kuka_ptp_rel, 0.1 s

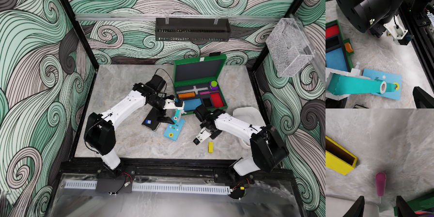R joints 36 87 51 -52 19 -94, 230 -203 52, 21 -25 -95, 76 65 0, 46. L joints -32 97 82 -54 40 62, 257 10 190, -12 -69 -71, -98 21 -4, 91. Camera -159 45 956, 50 3 -86, 3 -100 -1

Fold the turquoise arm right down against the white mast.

R: GRIP(44.4)
L: PTP_REL {A1 0.02, A2 0.08, A3 0.01, A4 0.04, A5 0.02, A6 0.03}
L: GRIP(92.0)
